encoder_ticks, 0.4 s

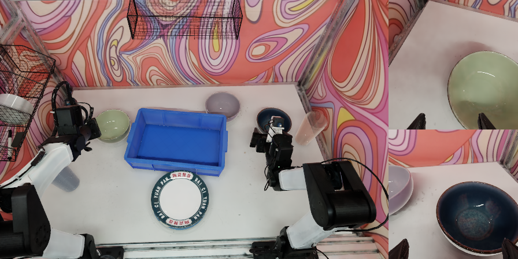R joints 3 94 24 50 9 3, 406 -315 99, 94 -13 -33, -13 -99 0, 90. L joints 3 86 54 -10 -10 -11, 418 359 145, 71 22 -67, 32 -95 2, 52. Camera -80 -19 848, 56 -2 -83, -3 -100 0
2082,3116,2322,2619,2156,2082,90,2087,3030,2664,1931,1932,1927,52

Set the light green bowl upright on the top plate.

2082,3116,2322,2619,2156,2082,90,2112,3096,2752,1849,1971,1923,44
